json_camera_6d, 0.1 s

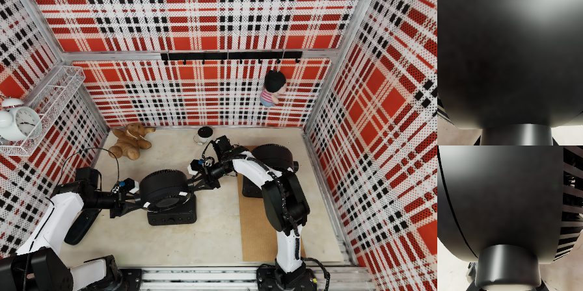R -95 151 822, -84 51 19, -31 -73 62, 35. L -296 207 787, 73 21 65, 33 72 -61, 35. Camera 902, -1 -63 -77
{"right": {"position": [-0.095, 0.151, 0.822], "rotation": [-0.455, -0.456, -0.765, -0.306, -0.726, 0.615], "gripper": 0.035}, "left": {"position": [-0.296, 0.207, 0.787], "rotation": [0.598, -0.657, -0.458, 0.328, 0.723, -0.608], "gripper": 0.035}}

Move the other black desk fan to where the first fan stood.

{"right": {"position": [-0.090, 0.139, 0.812], "rotation": [-0.394, -0.462, -0.795, -0.312, -0.746, 0.588], "gripper": 0.000}, "left": {"position": [-0.291, 0.192, 0.779], "rotation": [0.577, -0.612, -0.541, 0.298, 0.774, -0.558], "gripper": 0.000}}
